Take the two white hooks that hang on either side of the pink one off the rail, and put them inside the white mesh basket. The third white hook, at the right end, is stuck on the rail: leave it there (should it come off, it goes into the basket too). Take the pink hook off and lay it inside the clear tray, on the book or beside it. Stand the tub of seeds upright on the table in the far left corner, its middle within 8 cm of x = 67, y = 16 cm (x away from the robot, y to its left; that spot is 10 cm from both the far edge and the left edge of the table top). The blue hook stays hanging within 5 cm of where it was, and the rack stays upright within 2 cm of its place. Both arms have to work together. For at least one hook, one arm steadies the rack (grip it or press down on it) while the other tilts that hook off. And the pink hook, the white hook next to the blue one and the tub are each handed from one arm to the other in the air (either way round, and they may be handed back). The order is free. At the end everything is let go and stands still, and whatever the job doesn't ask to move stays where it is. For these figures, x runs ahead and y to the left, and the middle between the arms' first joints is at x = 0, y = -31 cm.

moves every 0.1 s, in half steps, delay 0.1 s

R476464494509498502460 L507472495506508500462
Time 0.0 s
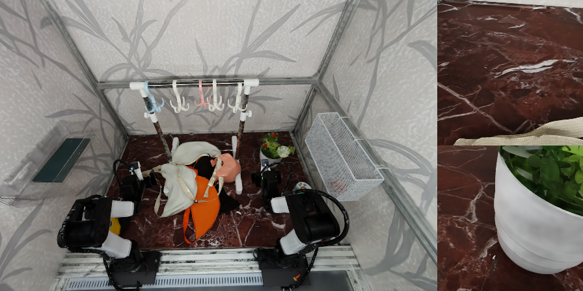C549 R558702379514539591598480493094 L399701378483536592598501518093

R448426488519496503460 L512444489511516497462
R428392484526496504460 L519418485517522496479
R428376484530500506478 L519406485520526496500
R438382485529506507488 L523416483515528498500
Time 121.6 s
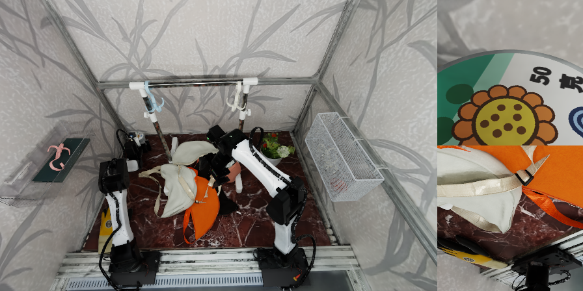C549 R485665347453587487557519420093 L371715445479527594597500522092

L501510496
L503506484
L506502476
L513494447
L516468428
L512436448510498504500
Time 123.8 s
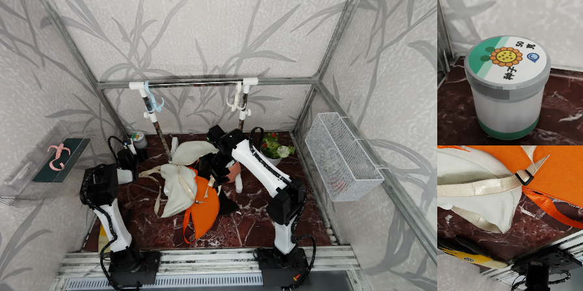C549 R485665347453587487557519420093 L377700419478528594597500523092

L501508499
L501506499
L501508499
L501506499
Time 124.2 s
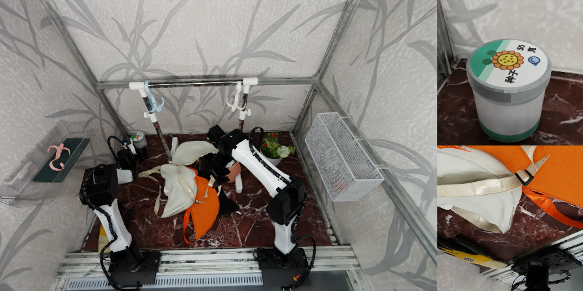C549 R485665347453587487557519420093 L377700419478527594597500523092

L501506499
L501506499
L500506500
L501504501
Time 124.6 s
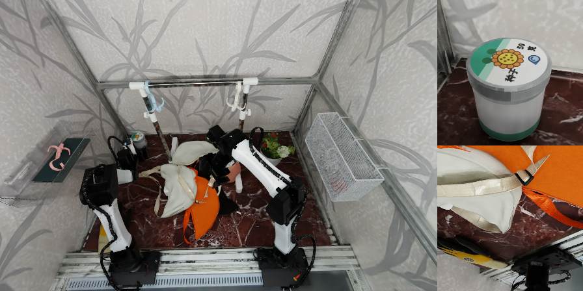C549 R485665347453587487557519420093 L377700418478528594597500523092

L501504501
hold
hold
hold
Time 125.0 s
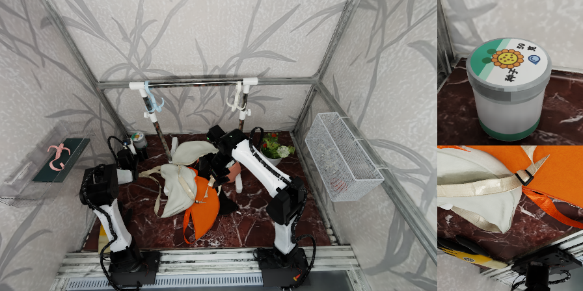C549 R485665347453587487557519420093 L377700418478528594597500523092

done
